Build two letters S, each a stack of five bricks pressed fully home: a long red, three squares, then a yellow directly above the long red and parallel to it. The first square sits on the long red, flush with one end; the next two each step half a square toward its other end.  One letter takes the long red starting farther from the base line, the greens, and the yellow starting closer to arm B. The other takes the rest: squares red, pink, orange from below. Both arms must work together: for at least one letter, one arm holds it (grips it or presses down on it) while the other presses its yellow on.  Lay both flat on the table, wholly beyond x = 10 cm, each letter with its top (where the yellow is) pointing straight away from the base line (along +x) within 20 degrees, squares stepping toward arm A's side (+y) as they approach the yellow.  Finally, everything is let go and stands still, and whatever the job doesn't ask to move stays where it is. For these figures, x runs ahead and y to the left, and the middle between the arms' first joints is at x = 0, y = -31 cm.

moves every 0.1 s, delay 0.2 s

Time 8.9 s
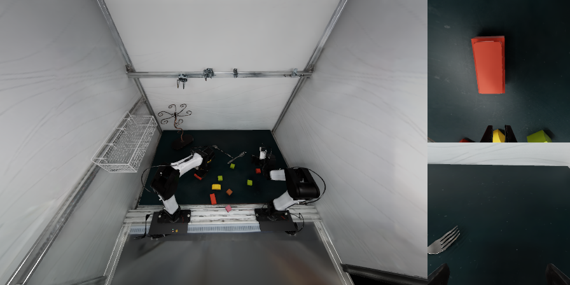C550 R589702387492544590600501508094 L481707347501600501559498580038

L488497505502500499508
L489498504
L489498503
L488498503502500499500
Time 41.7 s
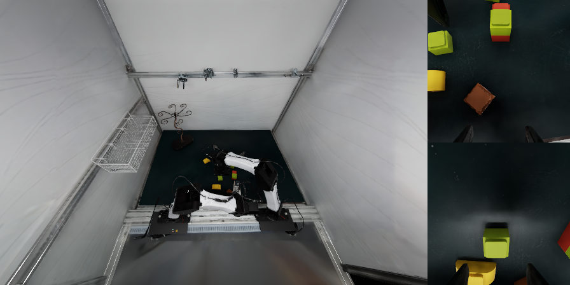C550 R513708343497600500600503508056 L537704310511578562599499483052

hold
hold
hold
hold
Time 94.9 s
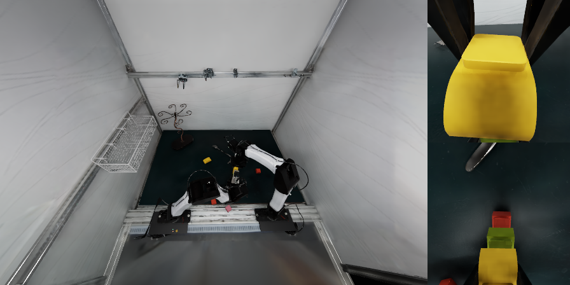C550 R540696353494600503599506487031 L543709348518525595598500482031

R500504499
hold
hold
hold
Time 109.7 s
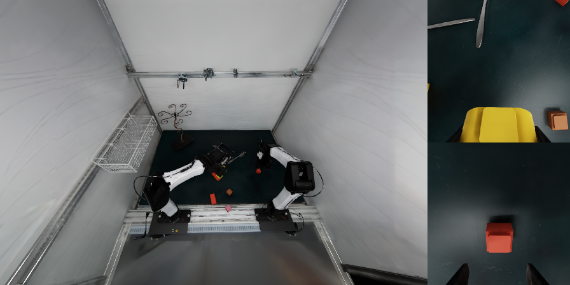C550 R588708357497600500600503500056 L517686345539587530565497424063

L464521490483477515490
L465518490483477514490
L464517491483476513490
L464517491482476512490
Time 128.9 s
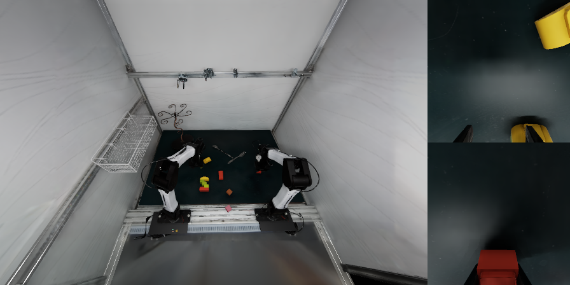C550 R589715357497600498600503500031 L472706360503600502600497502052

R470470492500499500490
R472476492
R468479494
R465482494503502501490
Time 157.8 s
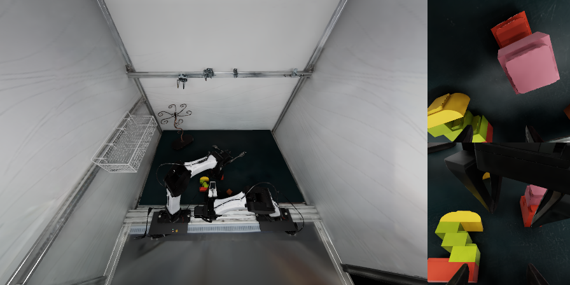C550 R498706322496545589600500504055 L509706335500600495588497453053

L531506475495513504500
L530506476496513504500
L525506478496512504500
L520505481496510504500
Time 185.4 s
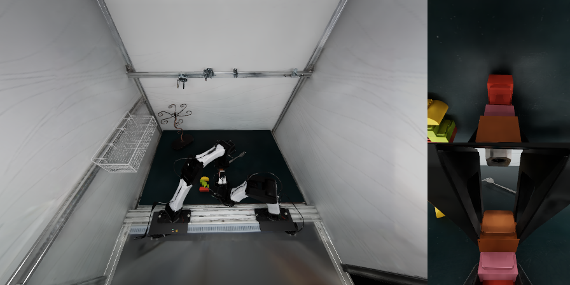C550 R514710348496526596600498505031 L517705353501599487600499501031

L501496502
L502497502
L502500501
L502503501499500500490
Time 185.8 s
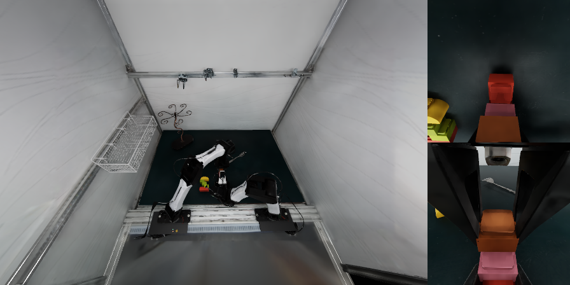C550 R514710348496526596600498505031 L517704353501599487600499501031

L501505501
L501507500
L501510500498500501490
L501512500
L501514500497500502490
L501514500497500502490
L501513500497500502490
L501513500497500502490
L501513500497500502490
L502514500
L502514500
L502512500
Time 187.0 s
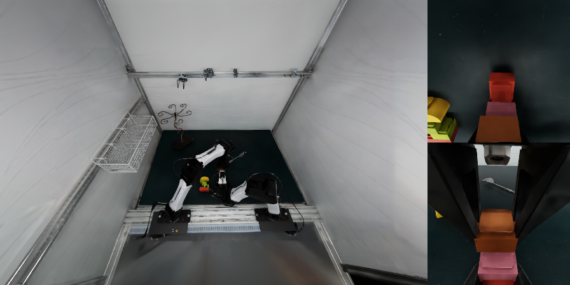C550 R514710348496526596600498505031 L516704353501599487600500501031

L502511501
L502511501
L502510501
L502510500
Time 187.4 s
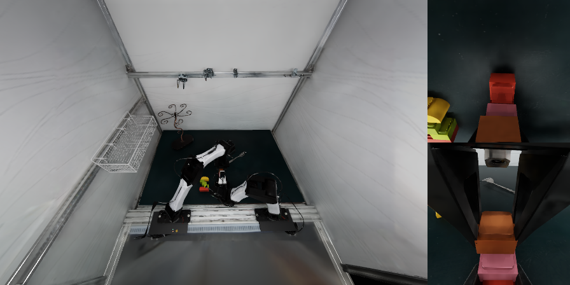C550 R514710348496526596600498505031 L516705353499599486600501501031

L502510501
L501510501
L501510501
L501510501
L501510501
L501510501
L501507500
L501504500
L500497500
L500491500
L501494502502500498490
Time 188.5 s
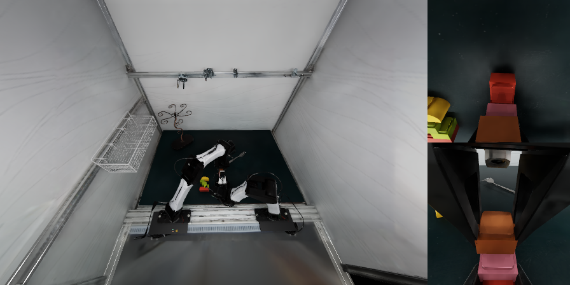C550 R514710348496526596600498505031 L516705353499599485600501501031

L502496503504500496490
L503497503504500495490
L502496503504500496490
L503494503503500497490
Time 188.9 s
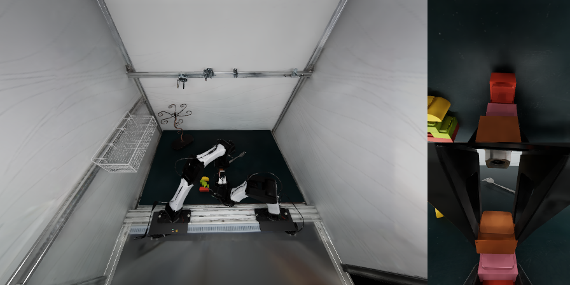C550 R514710348496526596600498505031 L516705353499599486600501501031

L502494502502500497490
L502494502502500497490
L502494502503500497490
L502494502503500497490
L502494502502500497490
L502494502502500497490
L502494501502500498490
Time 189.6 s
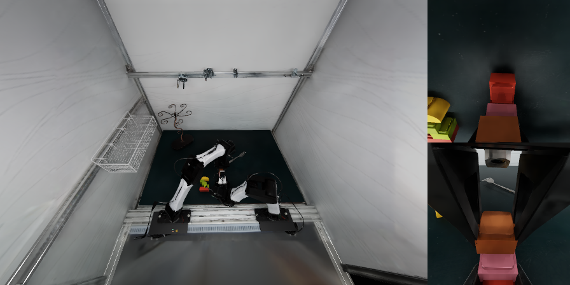C550 R514710348496526596600498505031 L516705353500599486600501501031

L502494501502500498490
L502494501
L502495501
L502495501
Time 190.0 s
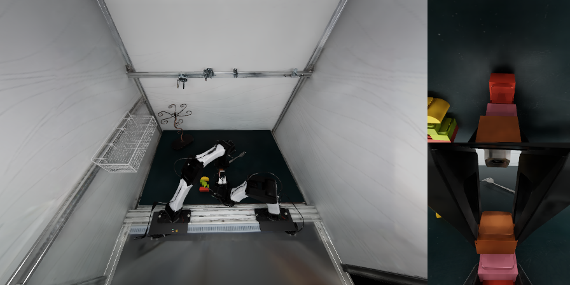C550 R514710348496526596600498505031 L516705353500599486600500501031

L502495501
L501495501
L498495499
L498495499
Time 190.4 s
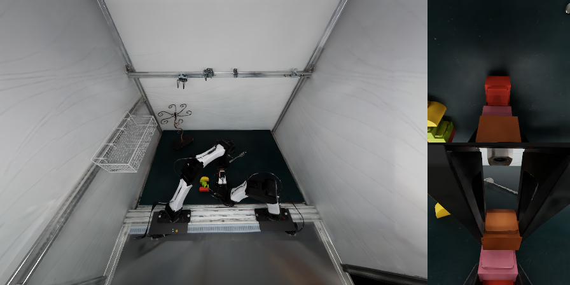C550 R514710348496526596600498505031 L518705354502599488600498501031

L498495499
L498496499
L498497498
L498498498
L498498498
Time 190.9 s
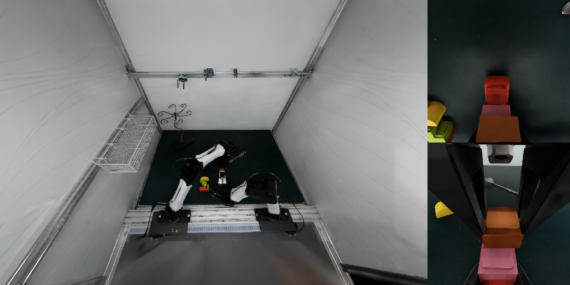C550 R514710348496526596600498505031 L518704354503599489600497501031

L498498499
L499498499
hold
hold
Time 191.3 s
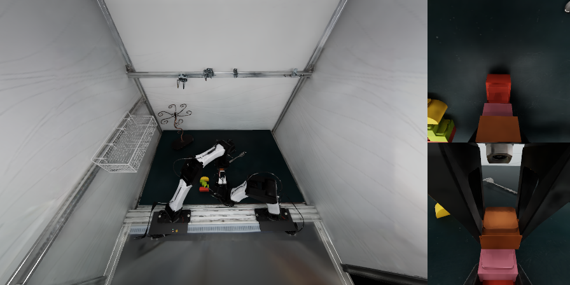C550 R514710348496526596600498505031 L517704353502599488600498501031

hold
hold
hold
hold
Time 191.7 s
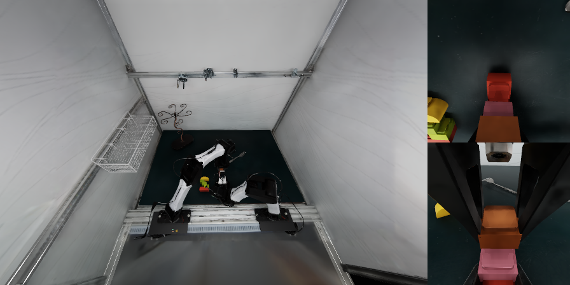C550 R514710348496526596600498505031 L517703353502599488600498501031

hold
L500503500
L500504500
L500506500499500501490
L500508500
L499510500498500502490
L499513499498500502490
L499515499497500503490
L499517499497500503490
L499517499497500503490
L499517499497500503490
L499517499497500503490
L499517498497500503490
L499515499497500503490
L499511499
L499510499
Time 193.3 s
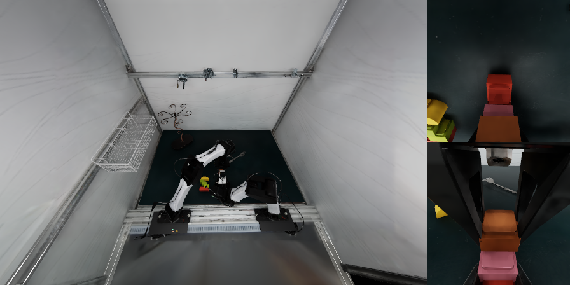C550 R514710348496526596600498505031 L517705353501599487600499501031

L499509499
L499509499
L500506499
L500506499
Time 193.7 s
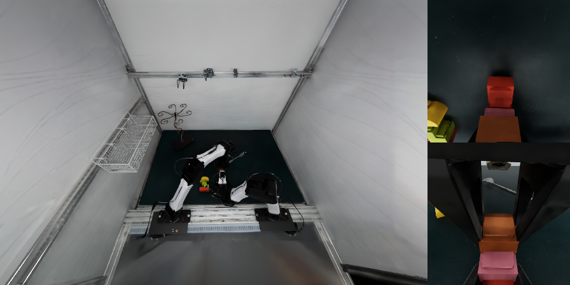C550 R514710348496526596600498505031 L517706353500599486600500501031

L499505500
L499505500
L499505500
L500505499
L500505499
L500505499
L499505500
L499505500
L499504500
L500502499
L500501499
L500500500
L500500500500500500525
L500500500500500500525
L500500500500500500522
L499494500
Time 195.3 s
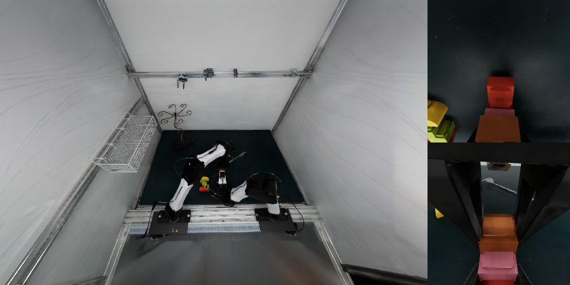C550 R514710348496526596600498505031 L517707353499599486600501501043

L500489500
L500488500
L500479500505500498500
L500470500508500498500
L499455502513501498500
L498445503518502499500
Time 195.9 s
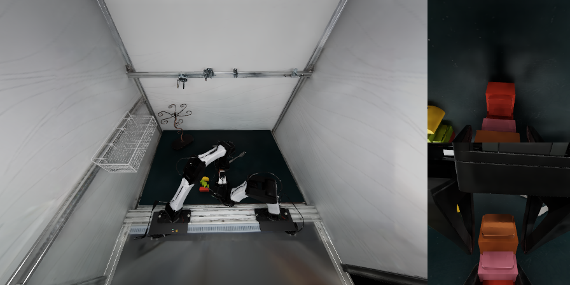C550 R514710348496526596600498505031 L517708353499599485600501502054

L494450507517506500500
L490458512516509500500
L485476520511514500500
L481488526508520500500
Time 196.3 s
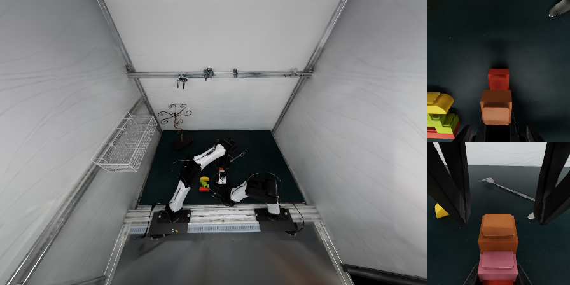C550 R514710348496526596600498505031 L518695353500600499600500498054

L478498530505524500500
L478504532504527499500
L480506531503529499500
L483509530503530499500
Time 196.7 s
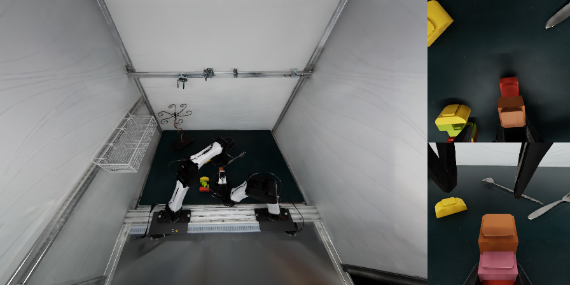C550 R514710348496526596600498505031 L512695360500600502598500480054

L484511529502531499500
L485516529500531500500
L484520529499532500500
L485522530499532500500
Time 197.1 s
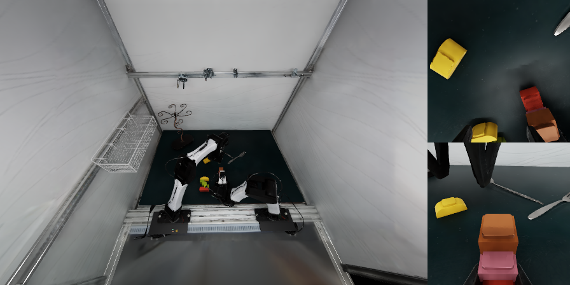C550 R514710348496526596600498505031 L505696367502600503590500456054

L487517531500531499500
L490512530502529498500
L494508525502524498500
L495507521502521498500
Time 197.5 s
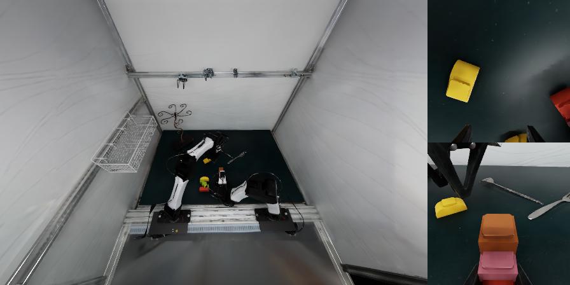C550 R514710348496526596600498505031 L499703374500600499575499434054

L496507519501518498500
L496507518501516498500
L496507517501514499500
L497505513501511499500
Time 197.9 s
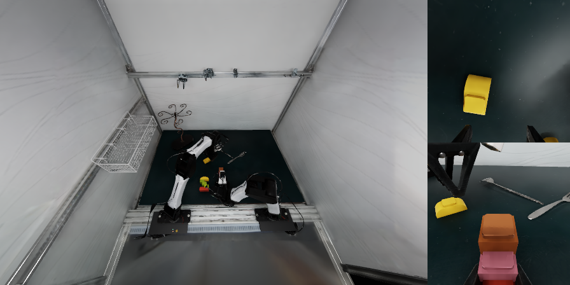C550 R514710348496526596600498505031 L497705377500600499564499423054

L498504512501510499500
L497504512501509499500
L497505514501509499500
L496506513500508499500
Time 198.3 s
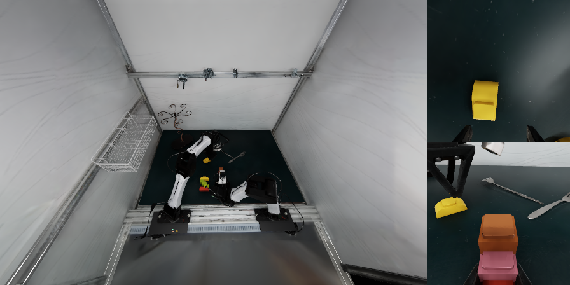C550 R514710348496526596600498505031 L495707380500600498556498417054

L497505510500506499500
L498503507500504499500
L500501505500503499500
L500501504
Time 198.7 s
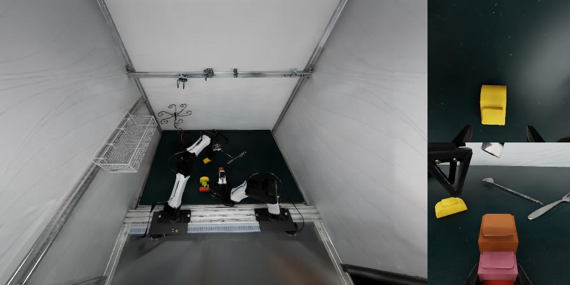C550 R514710348496526596600498505031 L494708382500600499551499414054

L500501504
L500502503
L500502503
L501501502
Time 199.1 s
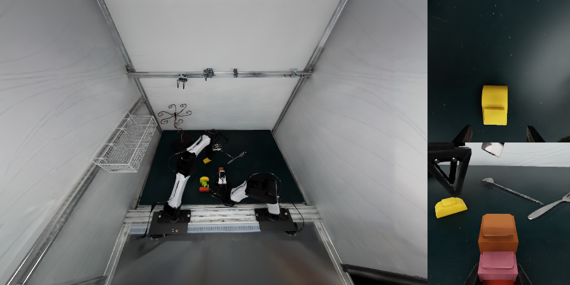C550 R514710348496526596600498505031 L494708382501600499549498413054

hold
hold
hold
hold
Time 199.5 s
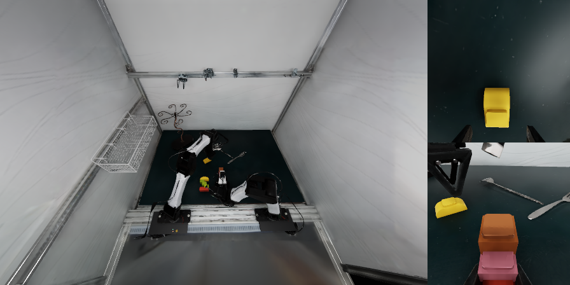C550 R514710348496526596600498505031 L494708383501600499549498413054

R500500500500500500540 L499506500
R500500500500500500540 L497512500
R500499500501501501540 L496521501500499500500
R497492502503502504510 L494528500
R496486499503502506505 L496526502
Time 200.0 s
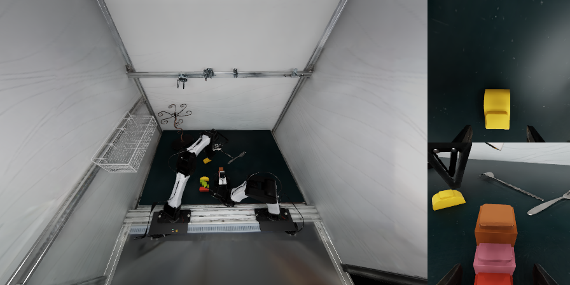C550 R515713348496529596600493506073 L494711383501600498549498413054

R496483494503502506500 L499523503
R496479486503502505500 L501516504
R496472481504502506500 L501514503
R489468477502502507500 L500511501
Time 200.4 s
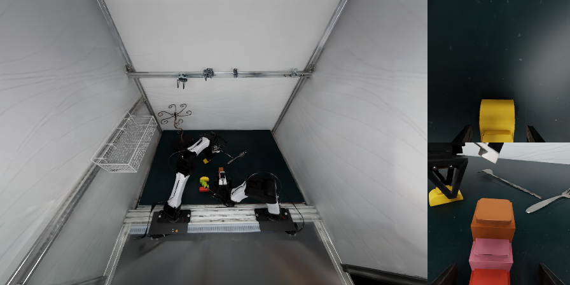C550 R516713347496530595599492506077 L492716383501600497550497413054

R486469477500503507500 L500509500
R480475479495503506477 L499508498
R479481480492503504477 L499508498
R481487483491503502486 L499507497
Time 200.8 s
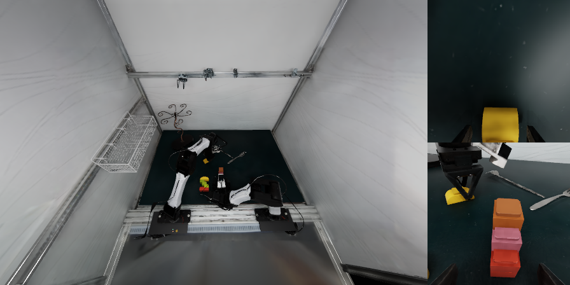C550 R511708340494532595600495508072 L493718384502600499550498413054

R483494485490502501500 L498507497
R499502491495502499523 L498506497
R513506496501501498524 L499503499
R523505501507501499514 L500501500500499500460
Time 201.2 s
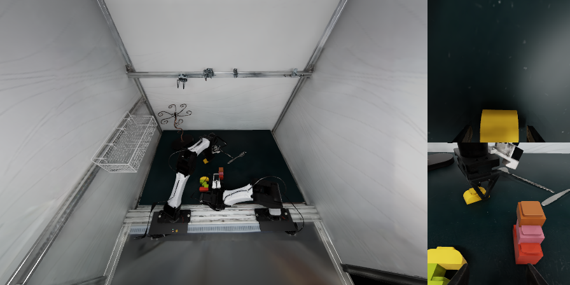C550 R503704335495541591600499506064 L493719383501600498550498413054

R526501504512501501500 L500500501500499500460
R520490507515501505500 L500500500500499500463
R513481508516501508500 L500500500500499500469
R503475507514501510500 L500491500500499500469
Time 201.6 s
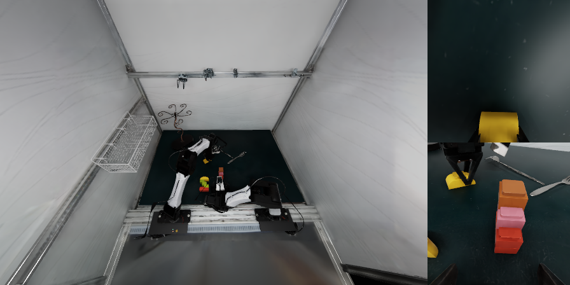C550 R513712335497538592599490507078 L493719383502600499550498413031

R497475506511501510500 L500481500500500500469
R494476505508502509500 L501467499500499500490
R495478503506502507500 L502453499500498500490
R497480503506502506500 L501460498
